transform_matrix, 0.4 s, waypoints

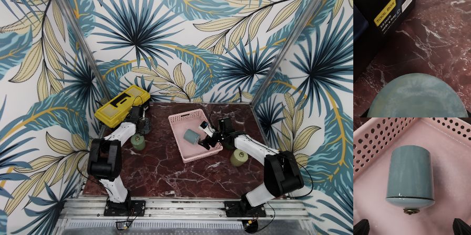R 360 -116 100, 37 58 -72, 84 -55 -1, 88. L 462 264 95, 60 0 -80, -1 -100 0, 79. Camera -97 59 880, 62 -1 -79, 0 -100 2
right matrix: 0.398 0.837 0.375 0.360 0.601 -0.546 0.583 -0.116 0.693 -0.007 -0.721 0.100; gripper: 0.088
left matrix: 0.797 -0.008 0.603 0.462 -0.009 -1.000 -0.001 0.264 0.603 -0.004 -0.798 0.095; gripper: 0.079

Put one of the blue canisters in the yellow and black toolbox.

right matrix: 0.393 0.840 0.374 0.358 0.596 -0.542 0.593 -0.114 0.701 -0.010 -0.714 0.101; gripper: 0.089
left matrix: 0.777 -0.017 0.629 0.474 -0.016 -1.000 -0.007 0.262 0.629 -0.004 -0.777 0.072; gripper: 0.039
